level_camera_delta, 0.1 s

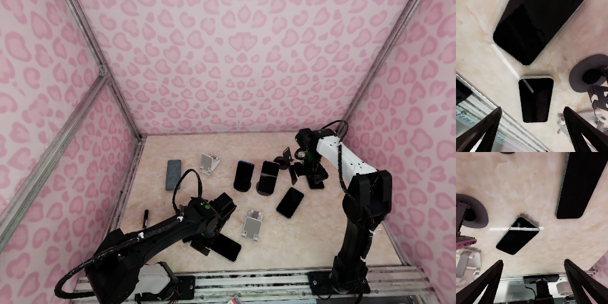R 323 758 464, 5 99 -10, 100 -5 4, 89. L -67 807 253, 1 100 6, 47 -5 88, 89. Camera 875, 0 77 64, 100 0 0

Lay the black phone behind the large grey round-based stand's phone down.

R430452488538509497501 L454485468488499507501
